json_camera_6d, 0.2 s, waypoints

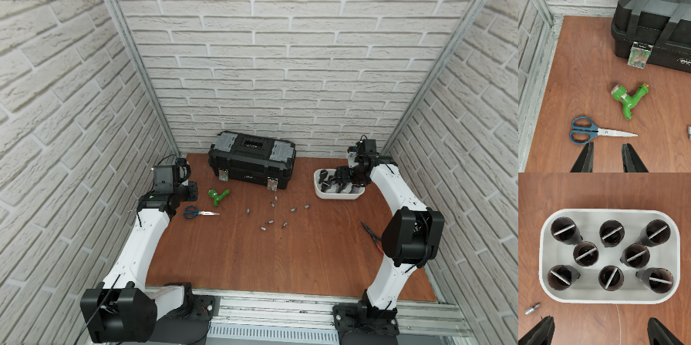R 374 25 888, 1 21 98, 100 3 -2, 80. L -263 58 785, -1 -10 99, 100 -1 1, 21. Camera 870, -1 -64 -77
{"right": {"position": [0.374, 0.025, 0.888], "rotation": [0.028, -0.977, 0.213, 1.000, 0.025, -0.017], "gripper": 0.080}, "left": {"position": [-0.263, 0.058, 0.785], "rotation": [-0.009, -0.995, -0.100, 1.000, -0.010, 0.007], "gripper": 0.021}}

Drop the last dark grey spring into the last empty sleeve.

{"right": {"position": [0.382, 0.018, 0.890], "rotation": [0.057, -0.982, 0.179, 0.998, 0.051, -0.042], "gripper": 0.080}, "left": {"position": [-0.263, 0.058, 0.785], "rotation": [-0.008, -0.995, -0.102, 1.000, -0.009, 0.007], "gripper": 0.021}}
